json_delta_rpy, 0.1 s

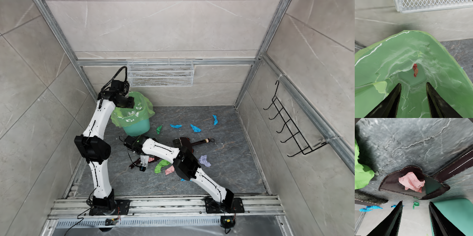R 302 120 58, 40 -7 -91, 21 98 2, 50. L 537 248 260, 60 -5 -80, -9 -100 0, 51. Camera -121 -51 902, 64 -1 -77, -1 -100 0

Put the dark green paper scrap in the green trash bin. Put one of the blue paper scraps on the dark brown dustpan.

{"right": {"position": {"x": 2.5, "y": -3.3, "z": 2.0}, "rotation": {"roll": 1.0, "pitch": 1.3, "yaw": -1.6}}}
